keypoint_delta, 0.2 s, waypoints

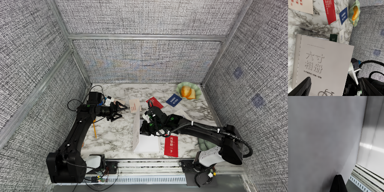R -17 699 297, -73 68 -2, 68 73 1, 0. L -123 637 403, 79 53 30, 49 -85 20, 78. Camera 868, 1 77 64, 100 -2 0

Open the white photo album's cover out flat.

R468507492488484502486486502 L500501498497506499501498501
